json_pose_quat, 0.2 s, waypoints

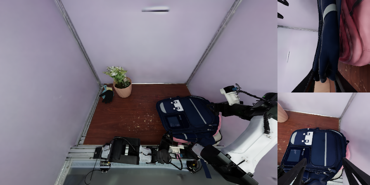R 211 -397 360, 72 9 -69, 15 -99 3, 86. L 113 -159 142, 84 -54 -3, -8 -6 -99, 35. Camera -51 61 790, 64 1 -77, 0 -100 -1
{"right": {"position": [0.211, -0.397, 0.360], "rotation": [0.014, -0.916, -0.077, -0.393], "gripper": 0.086}, "left": {"position": [0.113, -0.159, 0.142], "rotation": [0.303, -0.373, 0.614, -0.627], "gripper": 0.035}}

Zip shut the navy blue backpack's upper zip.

{"right": {"rotation": [0.015, -0.916, -0.077, -0.393]}, "left": {"position": [0.116, -0.152, 0.115], "rotation": [0.345, -0.346, 0.654, -0.578], "gripper": 0.000}}
